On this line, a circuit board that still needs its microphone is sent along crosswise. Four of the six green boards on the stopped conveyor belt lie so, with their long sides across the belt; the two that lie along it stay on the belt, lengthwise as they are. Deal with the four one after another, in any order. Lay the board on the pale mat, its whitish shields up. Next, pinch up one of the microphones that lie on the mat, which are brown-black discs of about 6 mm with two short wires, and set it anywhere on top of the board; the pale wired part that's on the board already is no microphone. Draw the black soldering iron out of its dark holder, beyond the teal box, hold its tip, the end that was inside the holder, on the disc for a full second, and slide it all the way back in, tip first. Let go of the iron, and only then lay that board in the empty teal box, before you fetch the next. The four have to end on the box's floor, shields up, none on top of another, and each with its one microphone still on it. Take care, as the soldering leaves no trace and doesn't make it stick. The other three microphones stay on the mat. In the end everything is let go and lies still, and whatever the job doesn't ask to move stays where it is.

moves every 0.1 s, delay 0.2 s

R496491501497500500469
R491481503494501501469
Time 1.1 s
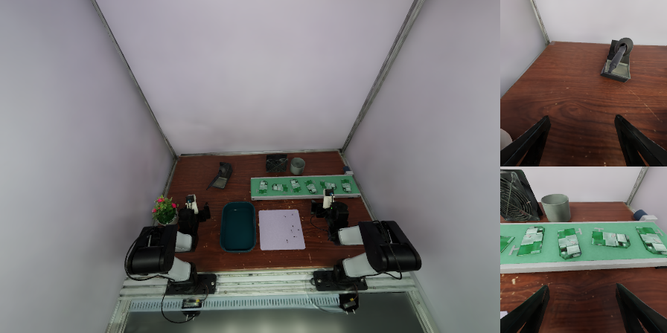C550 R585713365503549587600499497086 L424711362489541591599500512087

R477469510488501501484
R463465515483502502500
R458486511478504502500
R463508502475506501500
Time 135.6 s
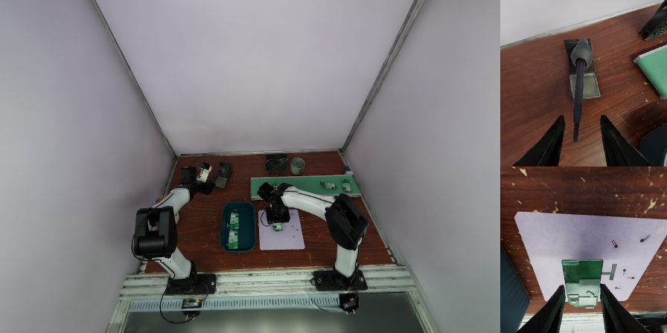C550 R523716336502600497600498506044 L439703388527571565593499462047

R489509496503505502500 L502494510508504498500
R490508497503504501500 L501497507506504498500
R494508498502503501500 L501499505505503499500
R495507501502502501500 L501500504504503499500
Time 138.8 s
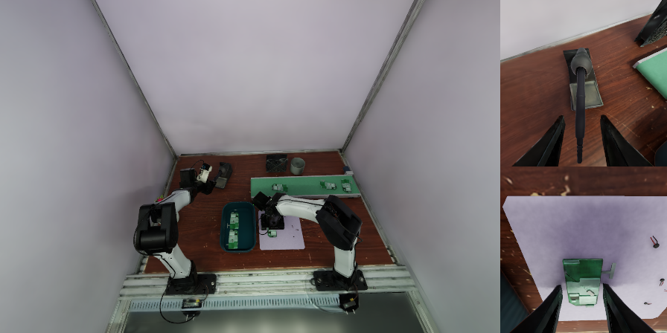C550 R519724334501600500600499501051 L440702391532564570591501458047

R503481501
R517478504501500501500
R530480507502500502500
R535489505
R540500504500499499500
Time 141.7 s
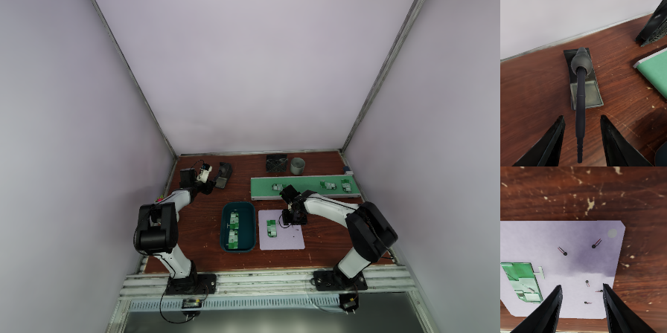C550 R543720339496600505600504501051 L440702391531564570591501458047

R503507498497500498465
R504510498497500497482
R503510498497500497500
R503511497496500497500
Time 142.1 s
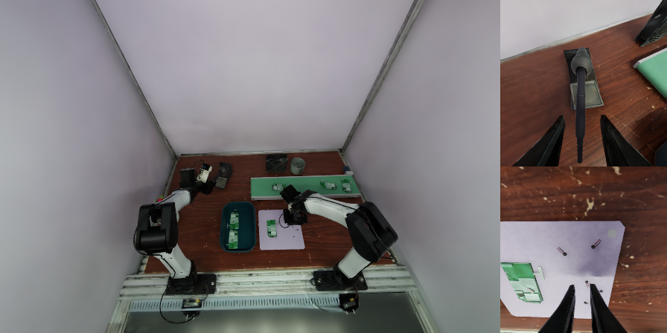C550 R544721339496600505600504501017 L440702391531564570591501458047

R504512497496500497500
R504511497496500497500
R503510497497500497500
R502508498497500498500
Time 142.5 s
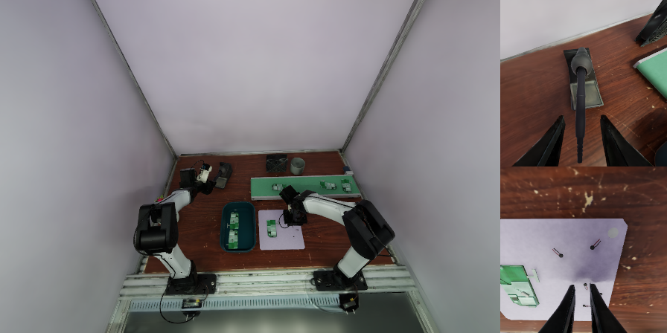C550 R544723338498600502600502501017 L440702391531564570591501458047

R502507498498500498500
R502506498
R501505498
R502505498
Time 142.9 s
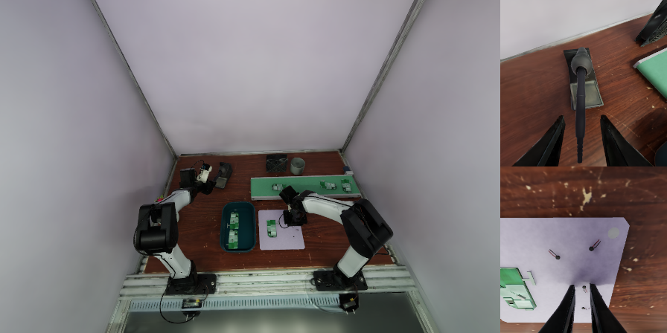C550 R545724338499600502600501501017 L440702391531564570591501458047

R502505498
R502505498
R501503499
hold
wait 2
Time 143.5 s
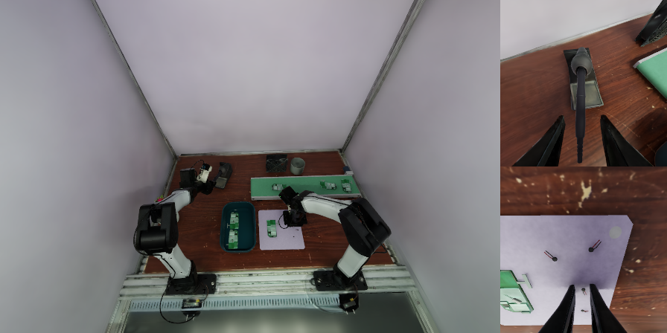C550 R545725338500600500600500501017 L440702391531564570591501458047

hold
R501500500500500499482
R501500500500500500482
R500500500500500500495
hold
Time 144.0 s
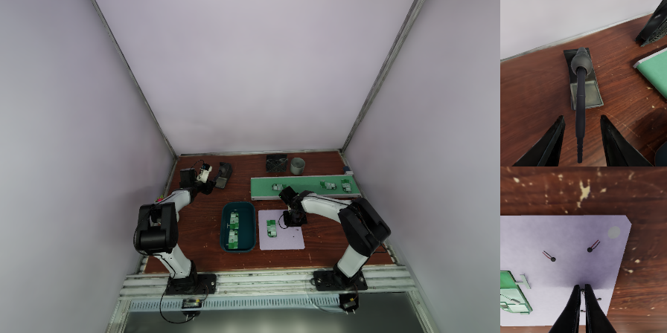C550 R545725338500600500600500501003 L440702391531564570591501458047

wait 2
R497492500
R495484500
R481478501502500502497
R468474501503500502497
R465477499502501503497
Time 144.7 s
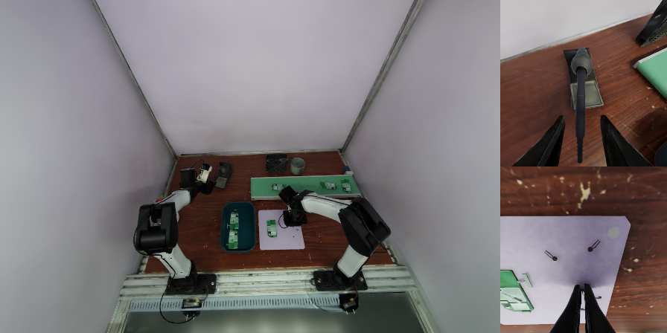C550 R544723338500600500600500502003 L440702391531564570591501458047

R463484498502502502497
R465494497500504501497
R464499495499504500497
R471499497500504501497
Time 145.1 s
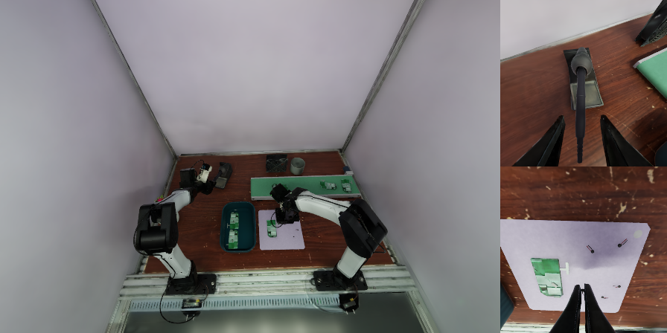C550 R532718338497600504600503504003 L440702391531564570591501458047

R476498499501504501497
R480499500501504501497
R480500501501503501497
R484500501
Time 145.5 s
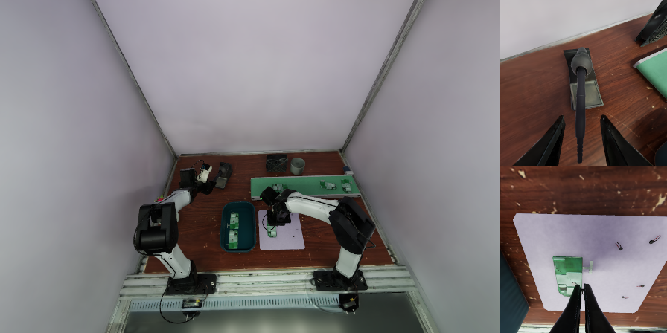C550 R523719337497600503600503503003 L440702391531564570591501458047

R490501501
R494502501500502500497
R496502501
R497504500499501499497
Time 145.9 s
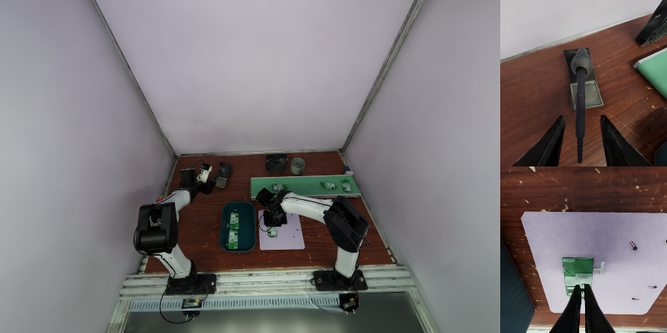C550 R521720336498600502600502502003 L440702391531564570591501458047

R497504501
R497503501499501499497
R497502501
R496501501
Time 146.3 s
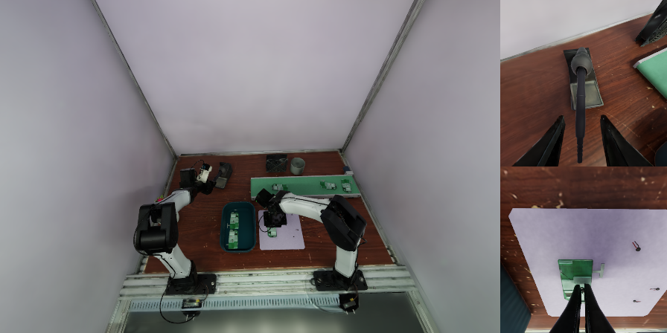C550 R521722336500600501600500502003 L440702391531564570591501459047

R496500502
R496499502
R496499502
R496499501
R497499501
R497499501
R497499501
R497499501
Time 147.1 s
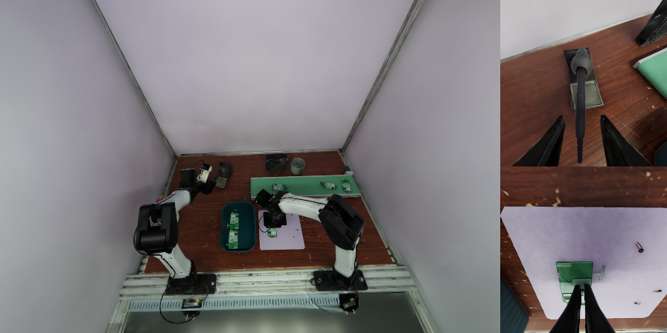C550 R521723336500600500600500502003 L440702391531564570591501459047

R497499501
R498499501
hold
hold
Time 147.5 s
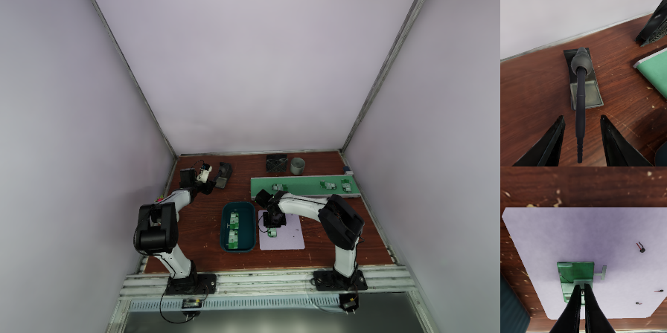C550 R521723336500600500600500501003 L440702391531564570591501459047

hold
R500499500500500500514 L500500500500500500484
R500499500500500500514 L501500500500500500484
R500491500500500500511 L502504503500500500492
R500482500 L503509506
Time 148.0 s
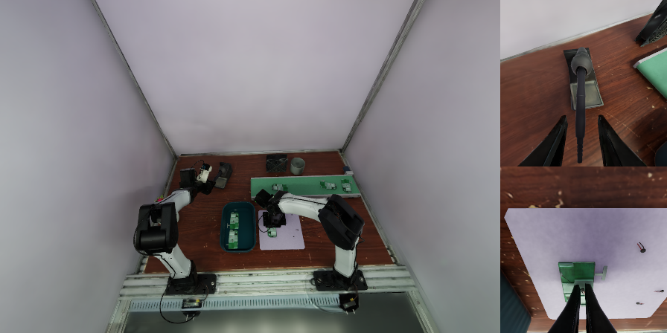C550 R521723336500600500600500501015 L440702391531564570591501459032

R512474497 L504514509
R526469493 L505516512
R533469490 L505511512
R542475488 L506505512503500500500
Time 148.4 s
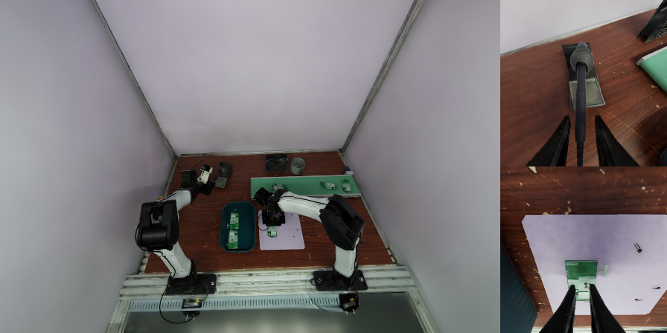C550 R521718336499600501600501501016 L440707392531566569591500459032

R548484486499499498500 L506500512504500500500
R553491484499498498500 L506499512504500500500
R541493487500497498500 L505498511504500500500
R539491489501496499500 L504496510503500500500
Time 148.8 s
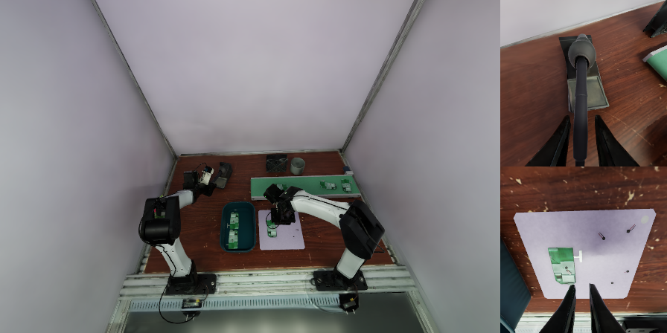C550 R533712334499600502600501498016 L440711393531566568591500459032

R539492489501496499500 L504493509503500500500
R541492488500496500500 L503492508503500500500
R539492489500497500500 L503491508503500500500
R532494489500496499500 L504491508503500500500
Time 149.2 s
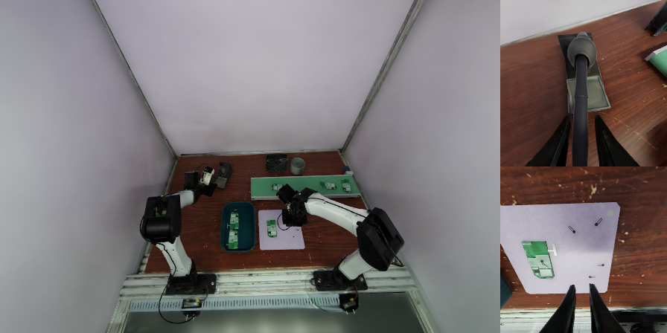C550 R544710333499600504600501498016 L440712394531566568591500459032

R526497488499496499500 L503492507503500500500
R522498488499496499500 L502495505
R520498490499496499500 L500498502
R517498490499497500500
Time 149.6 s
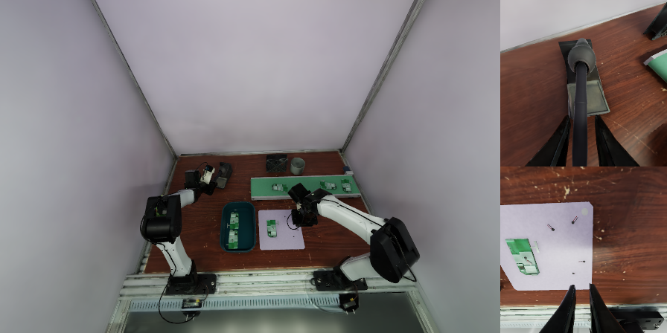C550 R552708332499600505600501499016 L441710396531564570591501459032

R516498491499497500500
R515499490
R514499490
R513499490
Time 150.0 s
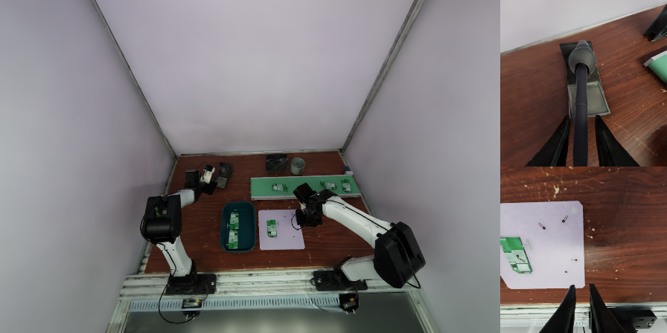C550 R556707331499600505600501499016 L441710396531564570591501459032

R510499491
R507500491
R505500491
R505501492
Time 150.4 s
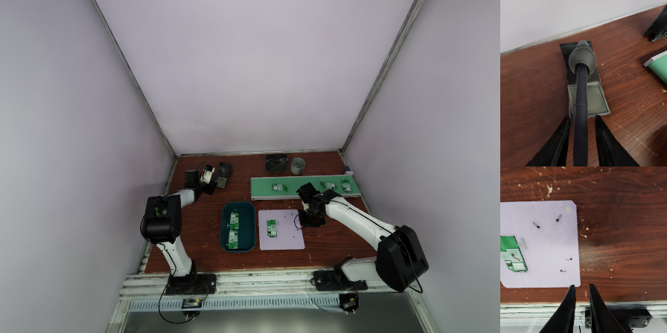C550 R558707331499600505600501500016 L441710396531564570591501459032

R505501492
R504500492
R503500494
R501500496
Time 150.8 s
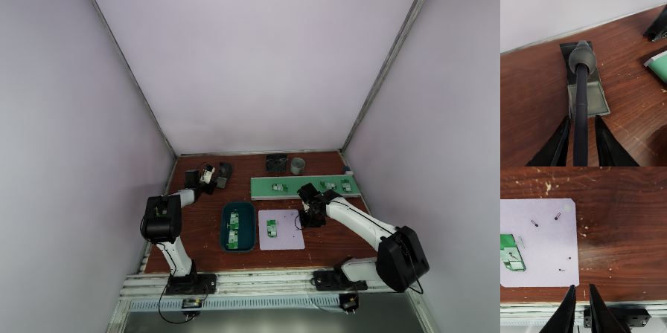C550 R559707330499600504600501501016 L441710396531564570591501459032

R500501498
hold
hold
hold
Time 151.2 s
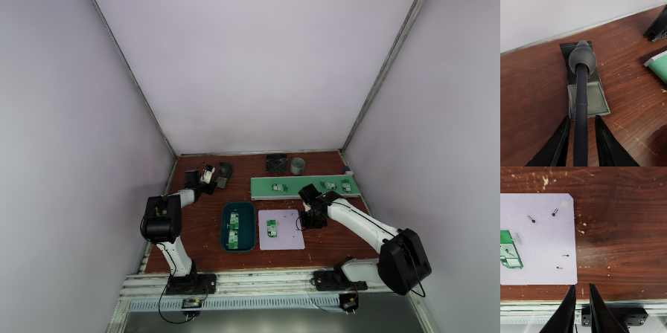C550 R560707329499600504600501502016 L441710396531564570591501459032

L500500500500500500468
L500500500500500500468
L501501500500501500485
L501501500500501500485
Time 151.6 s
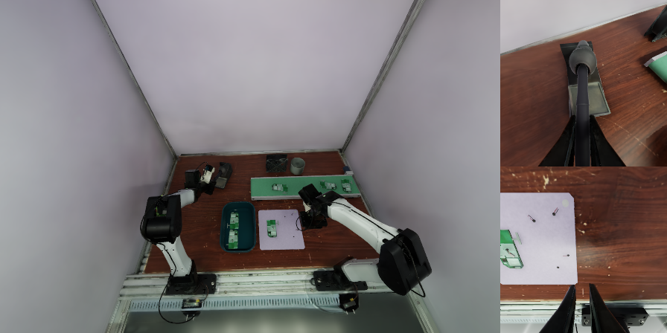C550 R560707329499600504600501502016 L441710396531564570591501459016

L501500500500501500485
L499498498497500501490
L498494496495500502490
L495492490494500502490
L493491484496500502490
L490490475497500502490
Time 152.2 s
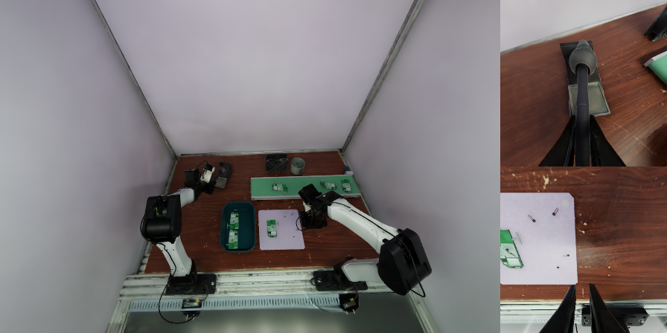C550 R560707329499600504600501502016 L441709396531566568591500459016

L486488467498500502490
L482486460
L481483458
L481480457
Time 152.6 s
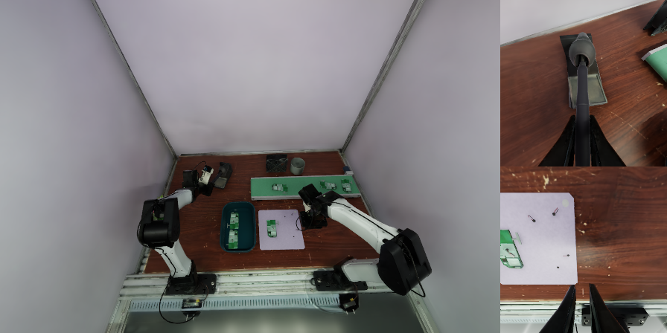C550 R560707329499600504600501502016 L438708389529569566592500460016

L482479456503503500490
L488481466503503500490
L490470467500506501490
L492459466498508503490
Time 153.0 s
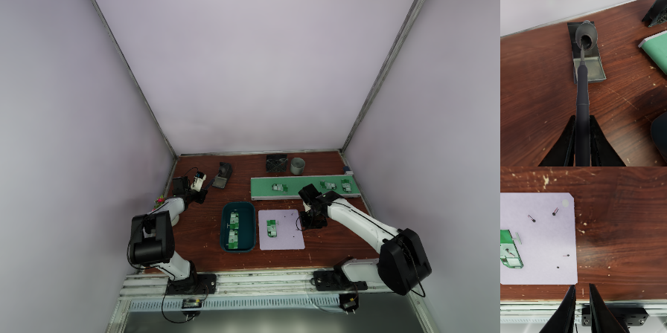C550 R560707329499600504600501502016 L431705376527570566593500462016

L503457462495508504490
L515456462496509505490
L525467463494509505490
L531480462492508505490
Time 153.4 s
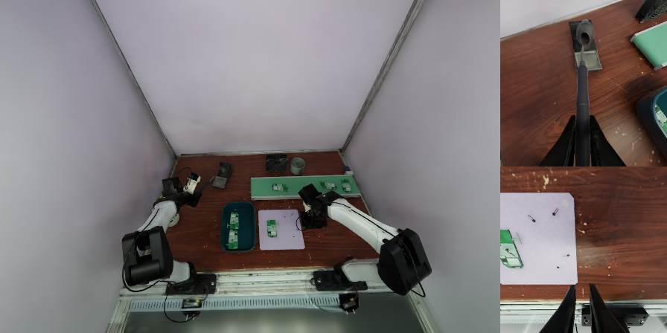C550 R560707329499600504600501502016 L429694368527573563591502458016

L532485463491506506490
L531485465492504506490
L530481467493502506490
L529480469494501506490
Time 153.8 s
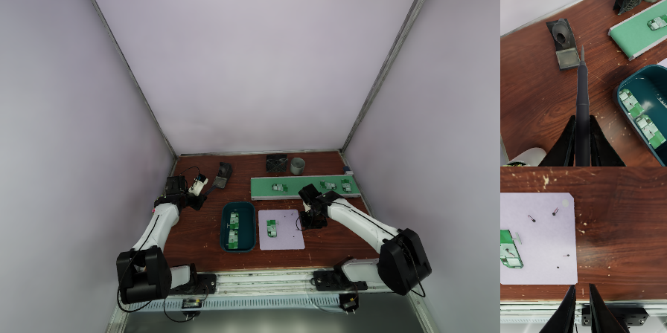C550 R560707329499600504600501502016 L441690358529580553586503448016

L528481470495500506490
L527482470494499506490
L526482470494499506490
L525481471494498506490
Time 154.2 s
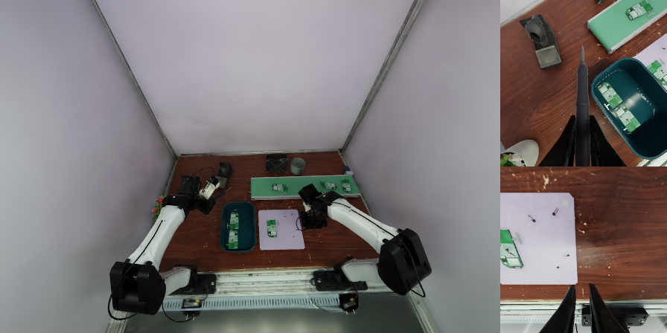C550 R560707329499600504600501502016 L453686350528585545582504442016

L525482471495498506490
L525483471494498506490
L524485472494497506490
L524487473493497506490
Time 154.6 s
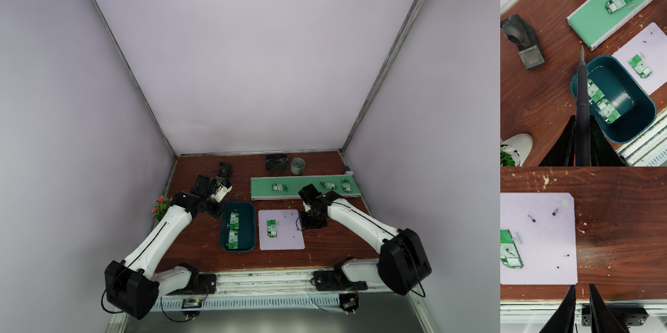C550 R560707329499600504600501502016 L466681342525589538578505438016

L524489473493497507490
L522489474493497507490
L523490475493497507490
L523491475493497508490
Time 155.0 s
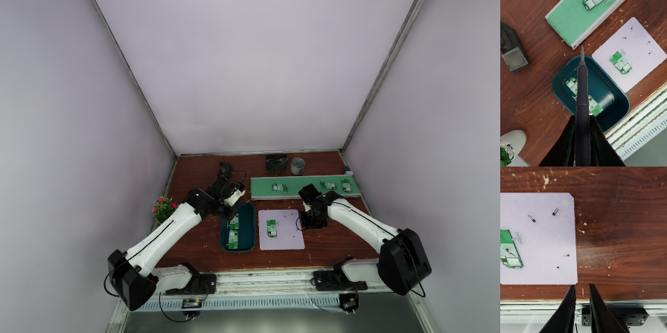C550 R560707329499600504600501502016 L478677334522593531575504434016

L523492475493498508490
L523499477493499509490
L523505478493499509490
L521509480493499510490
